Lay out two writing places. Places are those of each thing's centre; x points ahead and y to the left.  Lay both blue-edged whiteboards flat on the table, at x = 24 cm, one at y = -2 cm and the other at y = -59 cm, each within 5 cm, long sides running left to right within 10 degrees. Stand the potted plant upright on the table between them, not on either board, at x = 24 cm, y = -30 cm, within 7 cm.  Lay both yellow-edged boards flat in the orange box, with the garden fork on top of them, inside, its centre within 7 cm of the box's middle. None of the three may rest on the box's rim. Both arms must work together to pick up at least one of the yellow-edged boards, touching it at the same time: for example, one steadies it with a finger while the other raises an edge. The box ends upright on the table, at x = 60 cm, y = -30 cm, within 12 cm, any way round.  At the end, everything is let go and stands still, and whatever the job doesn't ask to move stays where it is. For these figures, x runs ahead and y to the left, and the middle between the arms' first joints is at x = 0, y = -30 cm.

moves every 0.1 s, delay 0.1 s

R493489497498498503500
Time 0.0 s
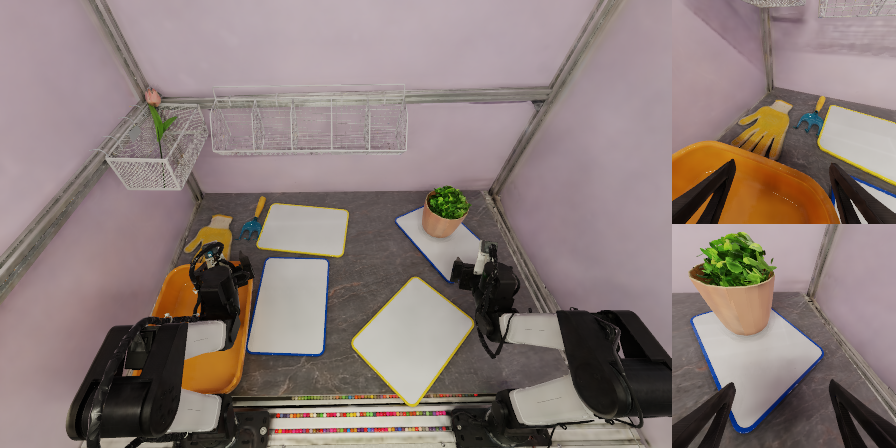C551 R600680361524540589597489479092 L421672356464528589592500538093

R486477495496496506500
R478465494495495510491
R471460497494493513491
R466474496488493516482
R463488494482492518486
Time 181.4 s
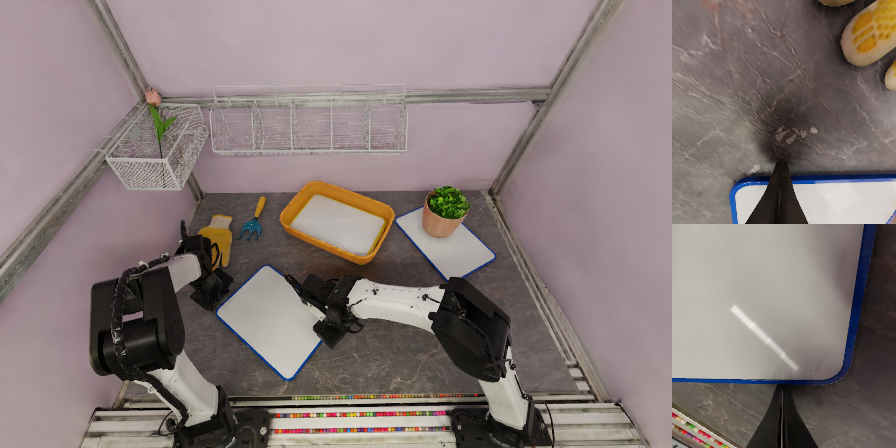C551 R496701313485599498566512575000 L416701340497599514554490584000

R493497505 L506502497
R493497506 L505502495
R493497507 L504502494
R493497509503501502500 L502502490500502498500
R493497510503501502500 L500502486
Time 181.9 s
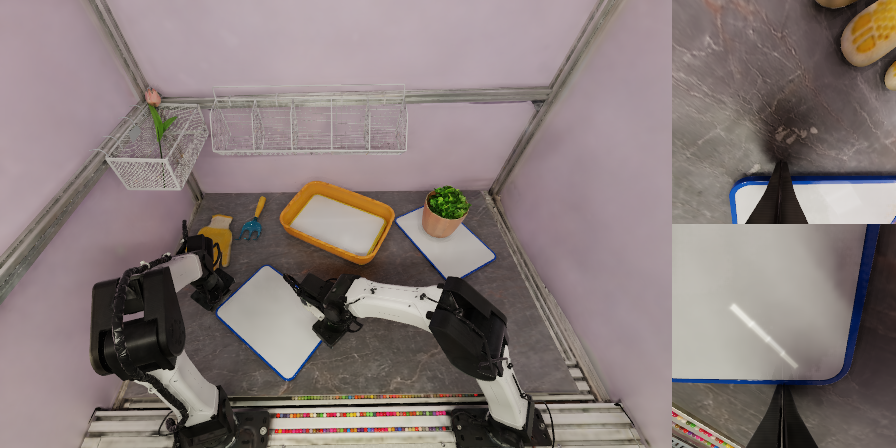C551 R496701313487599496566511574000 L416701340495599514554491584000

R492497513504501502500 L499503481498503498500
R492497516504501502500 L497503476497503498500
R492497519505501502500 L494503471496503499500
R491497522506501503500 L492503466494502499500
R490496524507501503500 L492503463493503499500
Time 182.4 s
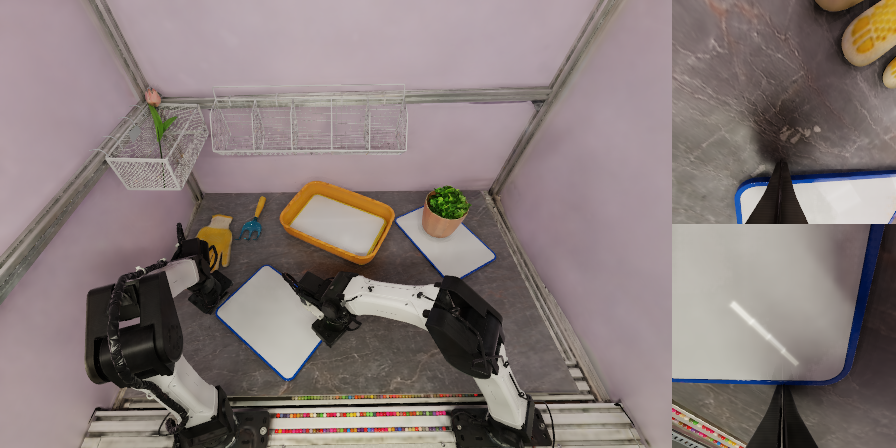C551 R496702313489599493566512574000 L415701338497598517555487582000

R489496527509501504500 L493503462492503499500
R487496530510501504500 L495503461492503500500
R486496534511501504500 L496503460491503500500
R484496537512502505500 L497503460491504500500
R482495539513502505500 L497503459491504499500
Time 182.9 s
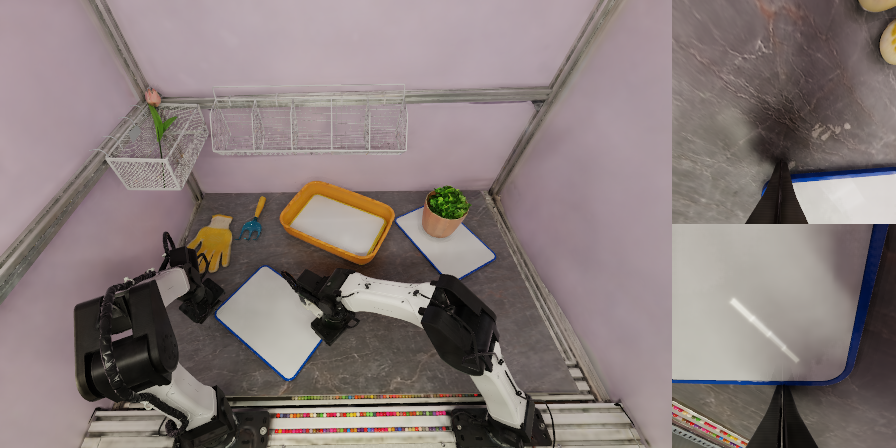C551 R496702314491599491567512573000 L411701331496599517557488582000

R481495540514502506500 L498503459490504499500
R479495541514502506500 L499503458490504498500
R478495541514501506500 L501503459490504498500
R477495541514501506500 L502503458490504498500
R477495540514501507500 L503503459490504498500
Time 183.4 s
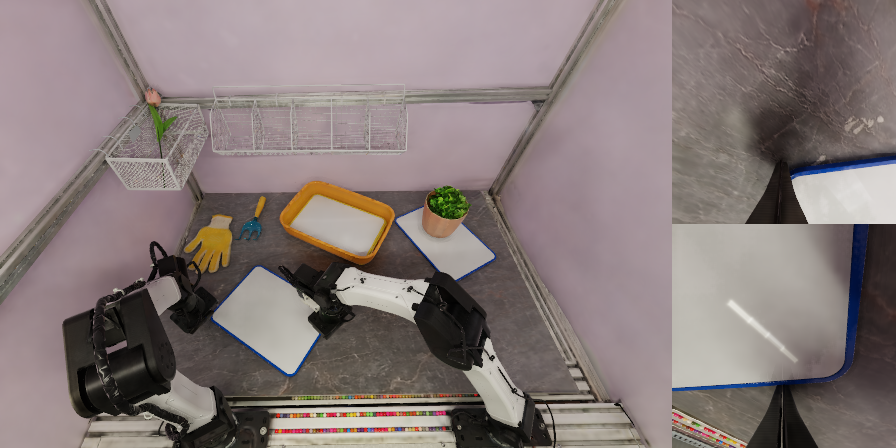C551 R494702319493599493568510573000 L408701324496599514559491580000

R477495539514501507500 L502503459491504498500
R476495538514501506500 L503503459491503498500
R475495539514501506500 L503503459491503498500
R475495538513502506500 L504503460490504498500
R500500500500500500500 L500500500500500500500
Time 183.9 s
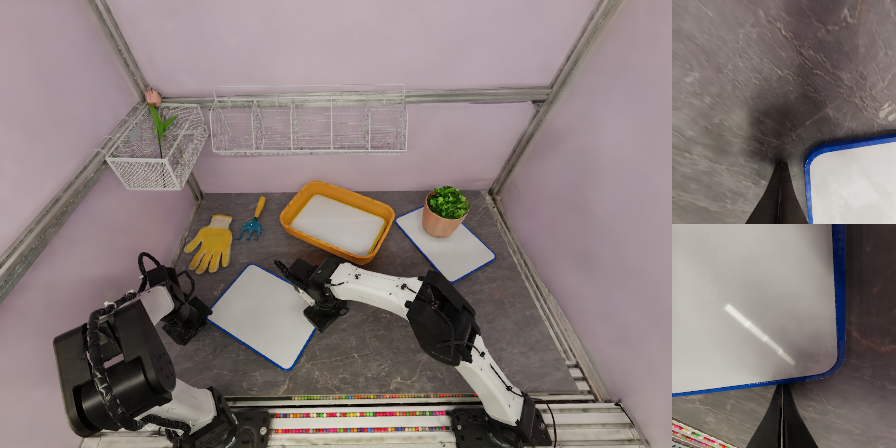C551 R491702322493600495568508573000 L406701317496599512560493579000

R500500500 L500500500
R506500495
R505500496
R504500497
R505500497
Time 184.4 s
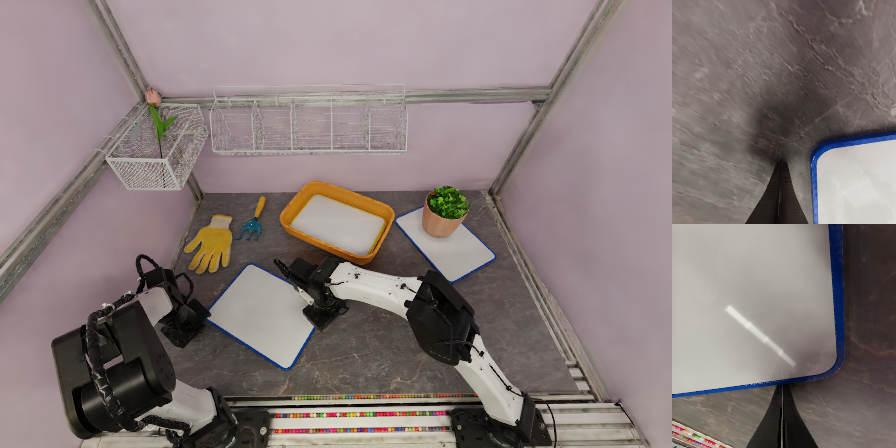C551 R491702323492600495568509573000 L406701316497599511560494580000

R505501497
R505501497
R505500497
R505501498
R509497495 L500496499
R512493493 L500492498
R514485492 L500484497
R514477493 L500477497
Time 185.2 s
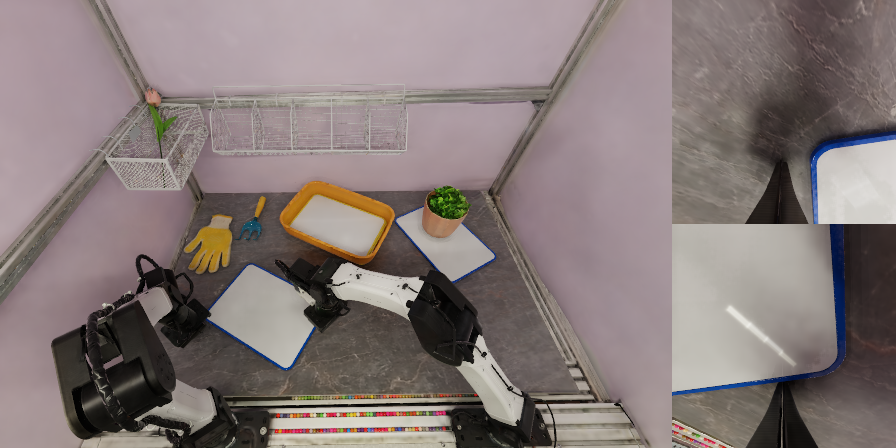C551 R492702322492600494568509573000 L406701316497599511560494580000

R510468496 L499468498
R506459498 L497462500
R495455499505506506500 L505467514501502499500
R483451500509512511500 L514475525499503498500
R473450499510518516500 L523484533498503497500
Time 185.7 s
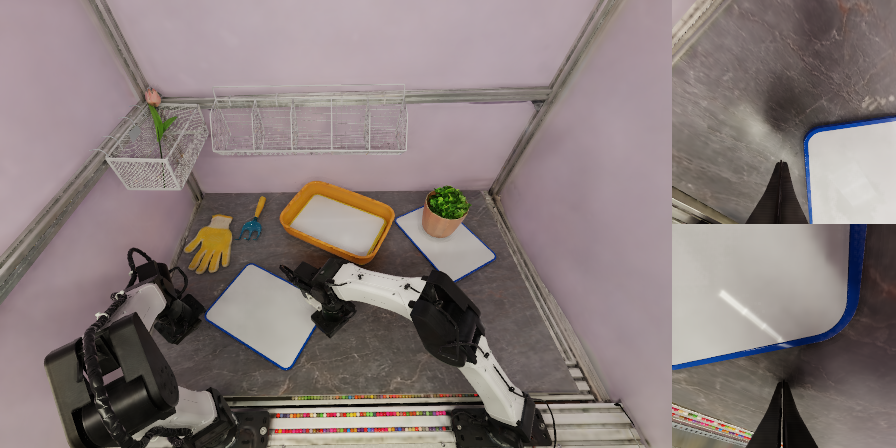C551 R498699317500599489572508569000 L407692319497599511561493579000

R468453493510521517500 L526489535496501496500
R463460491509522518500 L525490533497499497500
R461464491508523519500 L523489534497497498500
R459466491507524519500 L523489534498496498500
R457465491507524520500 L522490535498496499500
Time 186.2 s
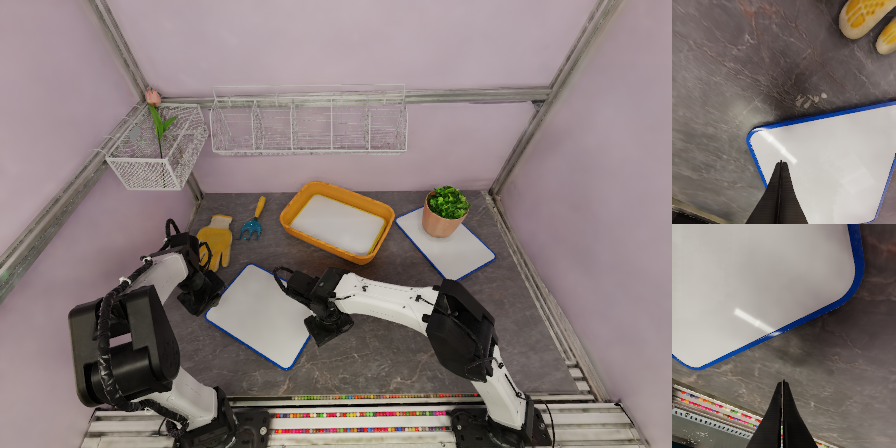C551 R492695309492599493586511551000 L418691335500600507564494576000

R454465491506523521500 L522490534498495499500
R453465490505523522500 L523491534499495499500
R453466490504523522500 L522491534499494500500
R452467490503523522500 L522492533499493500500
R451467489502523522500 L522493534500493500500
